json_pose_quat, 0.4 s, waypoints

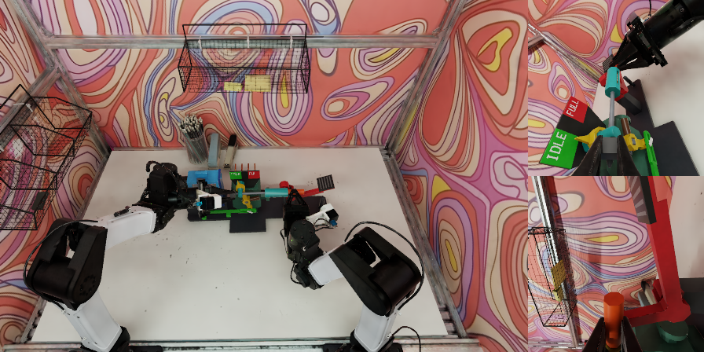R 394 -147 167, 100 -1 3, 3 0 -100, 14. L 380 40 186, 21 -96 -18, -71 -2 -71, 13. Camera -129 -56 880, 64 0 -77, -1 -100 0
{"right": {"position": [0.394, -0.147, 0.167], "rotation": [0.503, -0.491, 0.495, -0.510], "gripper": 0.014}, "left": {"position": [0.380, 0.040, 0.186], "rotation": [0.175, 0.363, -0.679, 0.614], "gripper": 0.013}}

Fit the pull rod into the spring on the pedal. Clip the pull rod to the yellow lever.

{"right": {"position": [0.394, -0.146, 0.167], "rotation": [0.503, -0.489, 0.497, -0.511], "gripper": 0.001}, "left": {"position": [0.394, 0.051, 0.159], "rotation": [0.164, 0.414, -0.671, 0.593], "gripper": 0.002}}
